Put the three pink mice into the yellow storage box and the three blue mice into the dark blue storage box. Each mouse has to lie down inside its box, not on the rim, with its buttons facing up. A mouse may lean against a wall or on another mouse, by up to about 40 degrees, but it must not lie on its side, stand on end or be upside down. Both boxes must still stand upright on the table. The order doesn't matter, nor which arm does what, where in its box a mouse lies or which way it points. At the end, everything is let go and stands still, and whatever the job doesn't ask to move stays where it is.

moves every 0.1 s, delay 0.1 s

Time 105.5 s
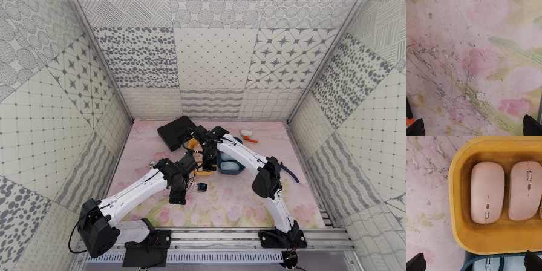C550 R508688362491599509499491600092 L477687323508599510491511401092

done
